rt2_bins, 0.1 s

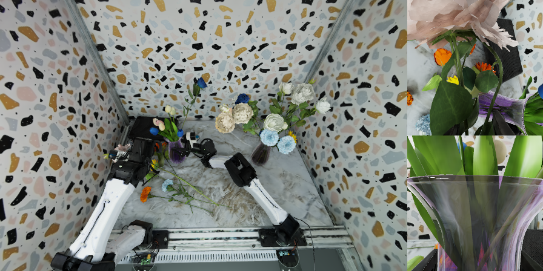R 433 199 149, 5 94 33, 100 -6 1, 75. L 269 318 257, 66 32 -69, 75 -30 58, 30. Camera -130 61 881, 64 -2 -76, -2 -100 1

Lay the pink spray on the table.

0 128 128 128 128 128 128 66 125 129 116 126 135 133 185
